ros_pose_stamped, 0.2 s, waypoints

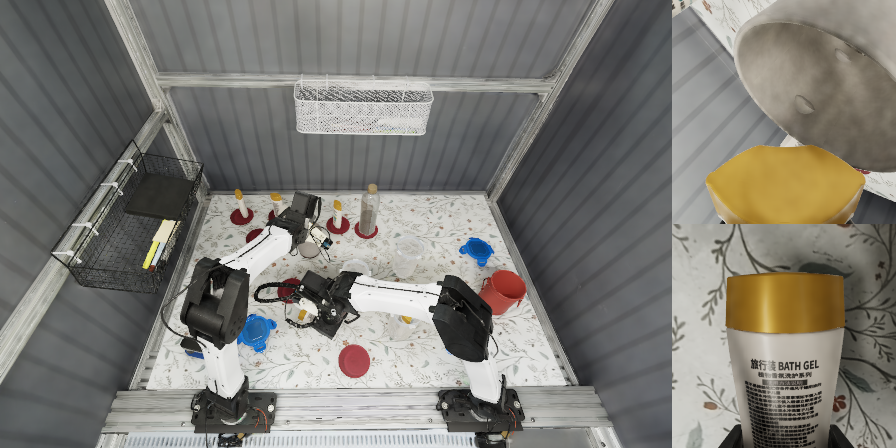R 195 82 48, 7 18 -98, 88 -48 -3, 40. L 486 172 155, 74 12 -66, -60 56 -57, 41. Camera -125 66 893, 63 -2 -78, -1 -100 1
right_pose: {position: {x: 0.1955, y: 0.0825, z: 0.0484}, orientation: {x: -0.856, y: -0.507, z: -0.078, w: 0.062}}
right_gripper: {position: 0.0401}
left_pose: {position: {x: 0.4858, y: 0.1724, z: 0.1545}, orientation: {x: -0.448, y: 0.794, z: -0.144, w: 0.385}}
left_gripper: {position: 0.0413}

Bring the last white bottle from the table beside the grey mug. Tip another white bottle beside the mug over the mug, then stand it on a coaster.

right_pose: {position: {x: 0.1994, y: 0.0804, z: 0.0164}, orientation: {x: -0.864, y: -0.492, z: -0.085, w: 0.055}}
right_gripper: {position: 0.0376}
left_pose: {position: {x: 0.5012, y: 0.1723, z: 0.1783}, orientation: {x: -0.448, y: 0.774, z: -0.171, w: 0.414}}
left_gripper: {position: 0.0298}
